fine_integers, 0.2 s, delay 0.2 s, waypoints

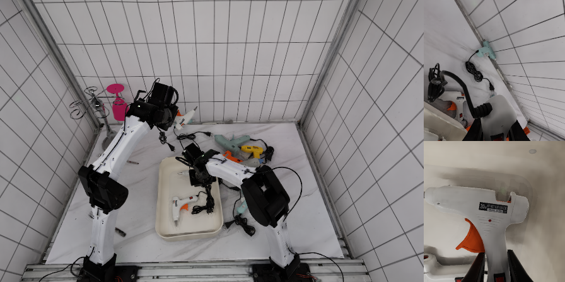R 347 -16 55, 25 12 -96, 21 -98 -7, 26. L 526 103 276, 71 -5 -70, 60 -47 65, 27. Camera -134 -61 891, 65 0 -76, -1 -100 -1
34673,-1577,5452,-30012,-3017,-3975,2590,52647,10311,27566,21990,12895,8808,2666

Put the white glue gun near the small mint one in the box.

35664,-1748,3745,-30155,-3134,-3804,0,51692,9700,31350,21510,12282,9007,0
